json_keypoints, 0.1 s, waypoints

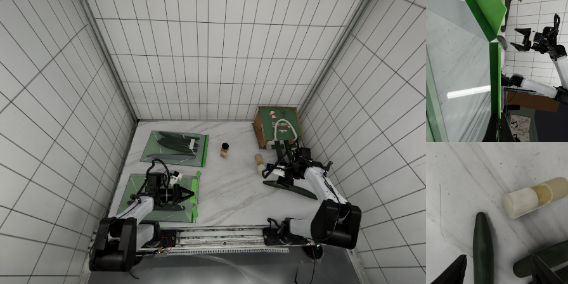R 267 -303 92, 32 28 -91, 93 -28 24, 69. L 170 135 101, 11 -97 -23, 0 -23 97, 1. Camera -137 67 909, 61 -4 -79, -2 -100 3
{"right": {"points": [228.4, -335.7, 200.5, 225.1, -290.1, 80.9, 308.1, -315.1, 102.4]}, "left": {"points": [156.8, 251.3, 129.0, 169.7, 132.8, 111.7, 169.8, 137.7, 91.2]}}

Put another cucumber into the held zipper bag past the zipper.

{"right": {"points": [203.8, -403.3, 199.1, 171.8, -369.2, 79.9, 258.0, -393.9, 83.4]}, "left": {"points": [156.5, 251.5, 128.0, 169.3, 133.0, 111.0, 169.4, 137.5, 91.5]}}
